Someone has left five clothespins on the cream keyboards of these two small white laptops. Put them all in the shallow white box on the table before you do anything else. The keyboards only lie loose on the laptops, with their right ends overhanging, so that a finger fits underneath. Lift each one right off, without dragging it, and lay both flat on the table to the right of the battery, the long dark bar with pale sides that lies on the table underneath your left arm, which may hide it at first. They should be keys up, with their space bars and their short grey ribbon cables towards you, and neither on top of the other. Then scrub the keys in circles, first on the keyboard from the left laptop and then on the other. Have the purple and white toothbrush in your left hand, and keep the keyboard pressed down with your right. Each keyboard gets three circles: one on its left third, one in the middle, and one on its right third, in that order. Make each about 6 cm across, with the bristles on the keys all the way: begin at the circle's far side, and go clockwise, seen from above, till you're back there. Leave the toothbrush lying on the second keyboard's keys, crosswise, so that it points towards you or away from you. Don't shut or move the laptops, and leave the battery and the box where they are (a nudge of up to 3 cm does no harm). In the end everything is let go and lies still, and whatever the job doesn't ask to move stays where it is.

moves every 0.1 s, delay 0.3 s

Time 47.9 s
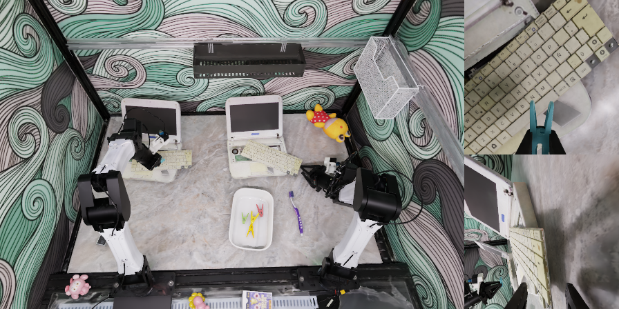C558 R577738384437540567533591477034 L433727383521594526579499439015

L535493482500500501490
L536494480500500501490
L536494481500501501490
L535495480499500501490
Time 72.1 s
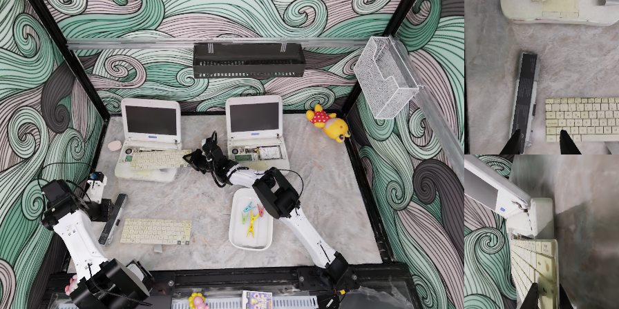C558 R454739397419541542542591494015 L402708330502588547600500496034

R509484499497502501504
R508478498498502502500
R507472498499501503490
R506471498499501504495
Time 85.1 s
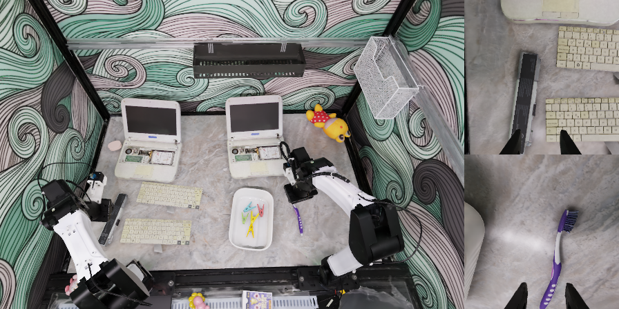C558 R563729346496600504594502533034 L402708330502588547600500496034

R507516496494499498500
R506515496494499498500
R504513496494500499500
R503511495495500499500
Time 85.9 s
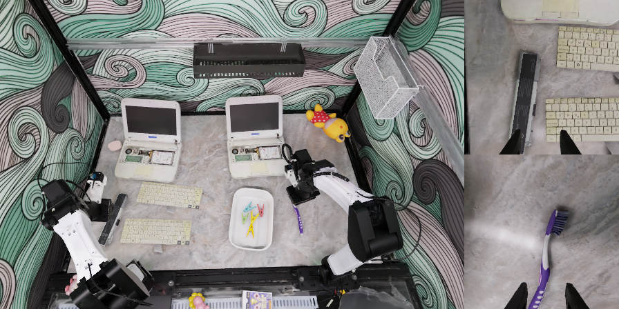C558 R566733347499600504593500537034 L402708330502588547600500496034

R499504496497500500500
R499501497
R499500497
R499500497
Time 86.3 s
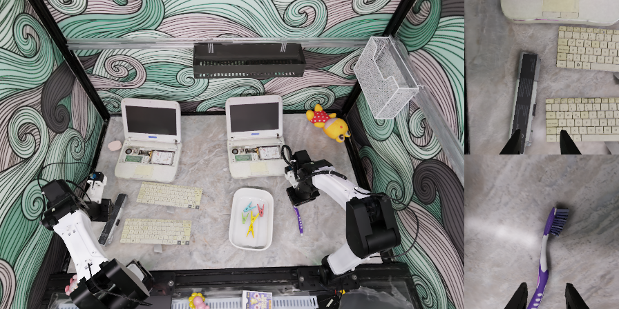C558 R567735346500600501593500536034 L402708330502588547600500496034

R499500498
hold
hold
hold
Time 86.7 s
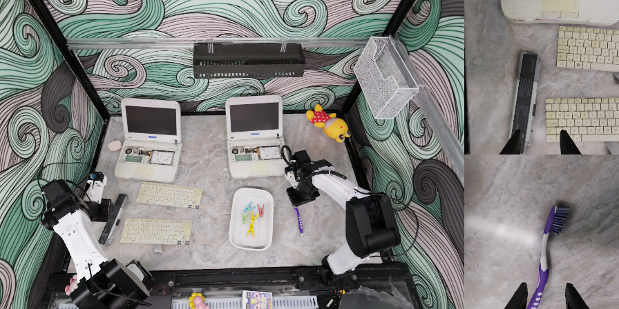C558 R567735345500600500593500536034 L402708330502588547600500496034

hold
R499506500
R499513500
R499518500500499500500
R498520502
R497519505502498501500
R496518507503498501500
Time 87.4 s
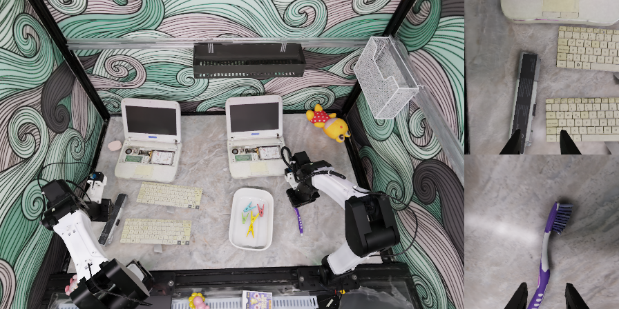C558 R567737344500600498593500536034 L402708330502588547600500496034

R498516503502499501500
R500514499500499500500
R500509500500499500466
R500505501501499500466
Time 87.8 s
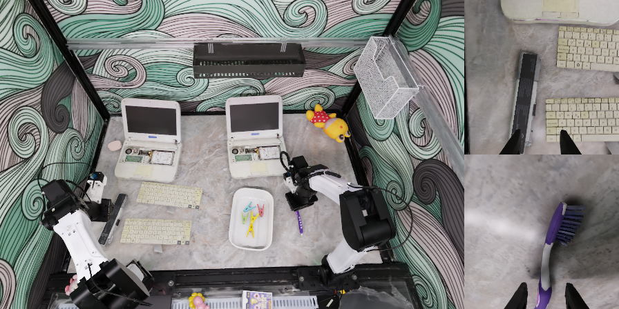C558 R567743343501600496593501536034 L402708330502588547600500496034

R499505500500499501487
R499505500500499501489
R499506500500499501489
R499506500500499501489
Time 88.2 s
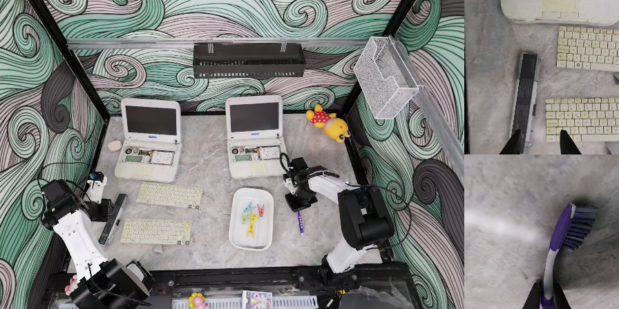C558 R568745343501600496593500536012 L402708330502588547600500496034

R499496501
R499487501501499501490
R498477503
R497467505503499501490
R497458508504499501490
R497454511506500501490
R499464508505500501490
R500475503503500501490
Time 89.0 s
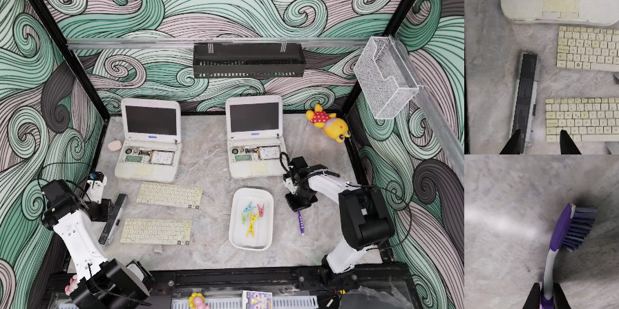C558 R567742343501600495593501537012 L402708330502588547600500496034

R501484500
R500485502
R500485504504500500490
R499485505504500500490
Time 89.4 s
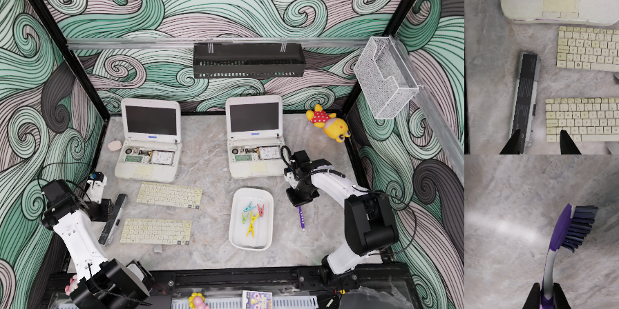C558 R567735344500600497593501537012 L402708330502588547600500496034

R499486506504500500490
R500490506504500500490
R501496503
hold
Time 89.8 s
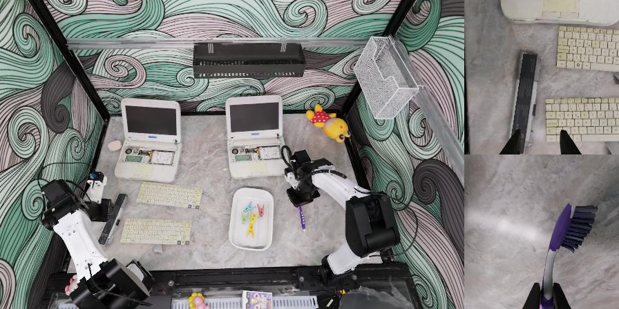C558 R567733344499600497593502537012 L402708330502588547600500496034

hold
hold
R490494500501503502490
R479486501502506505490
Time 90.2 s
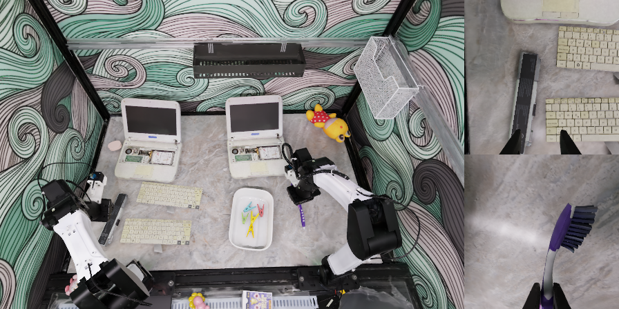C558 R566731345499600500593501537012 L402708330502588547600500496034

R468478502503509508490
R462473503504512510490
R460473502503514511490
R459476500502515512490
R457479500501516512490
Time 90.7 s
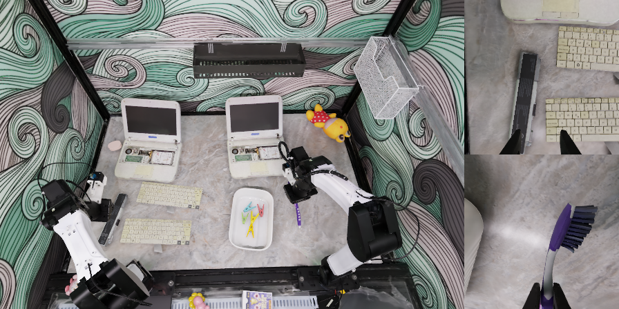C558 R561728346496600502594503534012 L402708330502588547600500496034

R456481500502516513490
R454483501502517513490
R453485503503517514490
R451487506504517515490 L509502501498504497506
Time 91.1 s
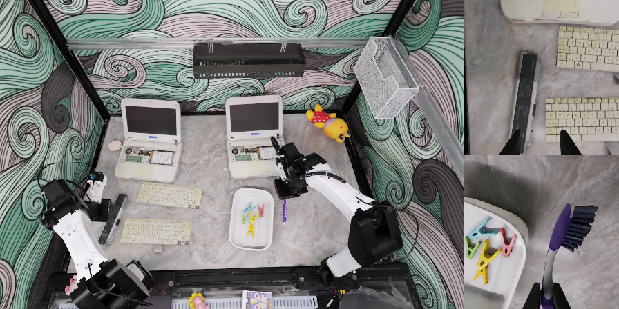C558 R549720346487599507597511523012 L402708330502588547600500496034

R450488509506518516490 L517505502497507493506
R448490511506518516490 L529508502496511488500
R447490512506518516490 L539509503495515484500
R447492512506518517490 L545508504495517482500
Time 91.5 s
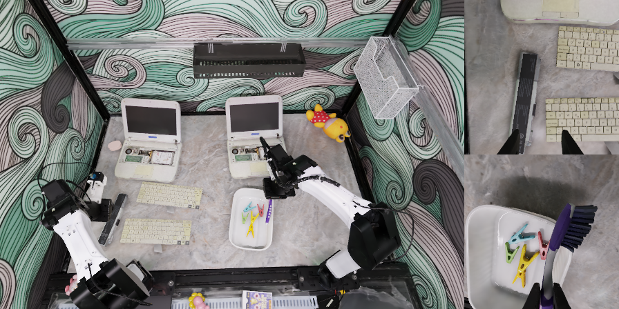C558 R536717344479597510597520511012 L403709330503588547600499496038

R446493514506518516490 L547507504495518481500
R446496514506518516490 L547505504496518480500
R447500515506519515490 L547504503496518480500
R447502516506519515490 L548504503496518480500
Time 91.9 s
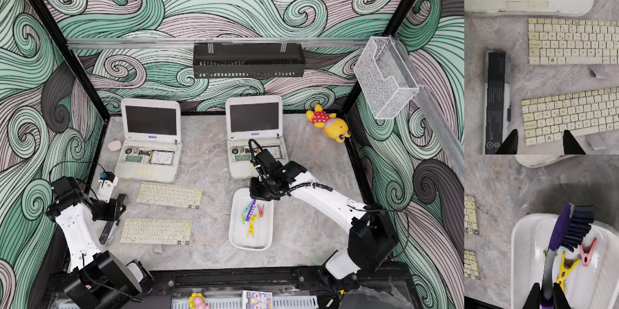C558 R522715344469593518595532498012 L412713331520590540598485484039

R448503517507519515490 L548504503496518479500
R448506517507519515490 L548503502496517479500
R448507517507519515490 L547502502495517479500
R449510517507518515490 L548501502495517479500
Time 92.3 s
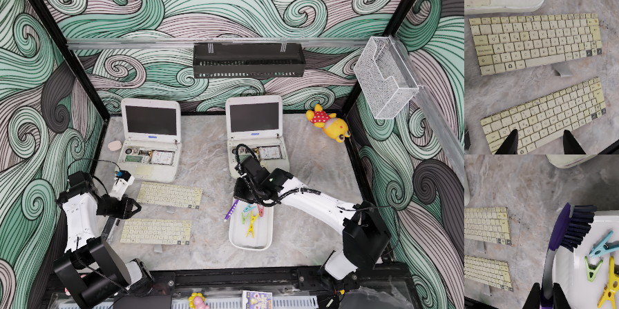C558 R508715344462589526589543486012 L424717333542586529589467470039

R450512517507518515490 L547501501495517478500
R462506517507514513490 L534498500497512483500
R465505517507513513490 L531497499497510484500
R468503516507512512490 L529495499498509485500
